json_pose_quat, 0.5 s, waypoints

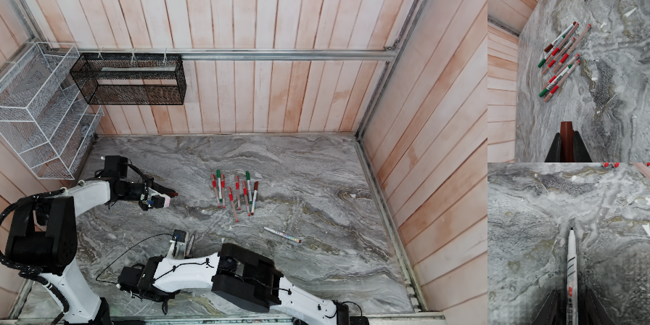R 206 113 14, 70 -16 -70, -22 -98 0, 29. L 387 167 99, 27 -81 -51, -69 21 -70, 12. Camera -129 -61 878, 64 -1 -77, -2 -100 0
{"right": {"position": [0.206, 0.113, 0.014], "rotation": [0.044, 0.917, -0.099, 0.385], "gripper": 0.029}, "left": {"position": [0.387, 0.167, 0.099], "rotation": [0.076, 0.396, -0.775, 0.487], "gripper": 0.012}}

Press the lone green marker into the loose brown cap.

{"right": {"position": [0.208, 0.110, 0.006], "rotation": [0.047, 0.919, -0.093, 0.379], "gripper": 0.028}, "left": {"position": [0.387, 0.168, 0.099], "gripper": 0.000}}
